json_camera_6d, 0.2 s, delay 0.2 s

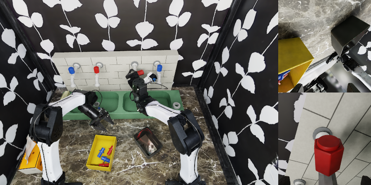R -24 -93 891, -15 -68 72, 39 62 68, 93. L -173 189 861, 71 67 23, 71 -68 -18, 56. Camera 889, 0 -67 -74
{"right": {"position": [-0.024, -0.093, 0.891], "rotation": [0.907, -0.383, -0.173, 0.392, 0.623, 0.677], "gripper": 0.093}, "left": {"position": [-0.173, 0.189, 0.861], "rotation": [-0.038, -0.287, 0.957, 0.707, -0.685, -0.177], "gripper": 0.056}}

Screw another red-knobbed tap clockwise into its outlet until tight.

{"right": {"position": [-0.022, -0.095, 0.889], "rotation": [0.906, -0.373, -0.199, 0.402, 0.614, 0.680], "gripper": 0.094}, "left": {"position": [-0.173, 0.189, 0.861], "rotation": [-0.038, -0.287, 0.957, 0.707, -0.685, -0.177], "gripper": 0.056}}
